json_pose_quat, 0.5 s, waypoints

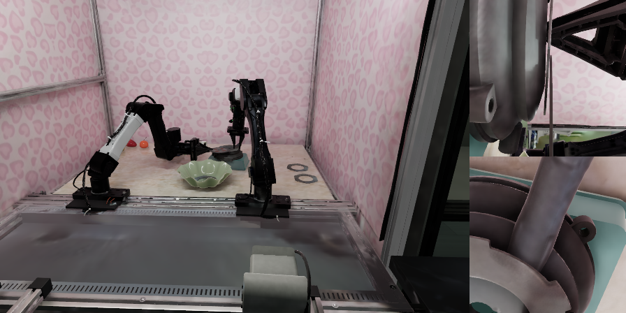R 408 -177 97, 1 6 -100, 7 -100 -6, 19. L 361 -53 89, -8 -100 1, 5 0 100, 2. Camera -998 -292 536, 94 8 -33, 9 -100 0
{"right": {"position": [0.408, -0.177, 0.097], "rotation": [0.031, -0.999, -0.037, -0.005], "gripper": 0.019}, "left": {"position": [0.361, -0.053, 0.089], "rotation": [0.708, 0.705, -0.011, -0.043], "gripper": 0.002}}

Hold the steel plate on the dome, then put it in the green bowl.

{"right": {"position": [0.402, -0.179, 0.089], "rotation": [0.027, -0.999, -0.039, 0.010], "gripper": 0.009}, "left": {"position": [0.361, -0.053, 0.105], "rotation": [0.716, 0.697, -0.028, -0.029], "gripper": 0.000}}
